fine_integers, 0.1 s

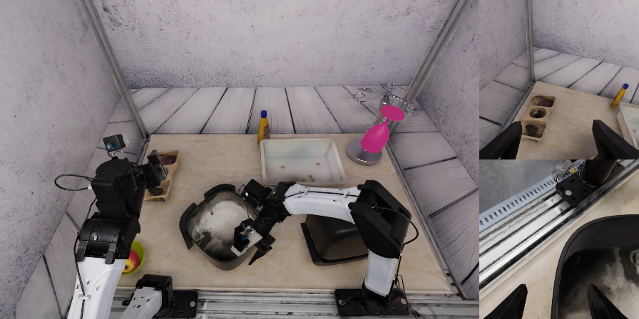R 121 63 105, -47 52 -71, 68 73 8, 60. L 261 319 387, 96 14 -23, 18 -97 15, 71. Camera -176 53 880, 65 2 -76, 0 -100 -3
12100,6257,10486,-8488,-22528,-4523,5988,26073,31923,38708,24286,3671,19487,7106

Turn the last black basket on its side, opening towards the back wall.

12098,6264,10496,-8505,-22519,-4500,6022,23995,30818,40224,23814,1371,20410,7226
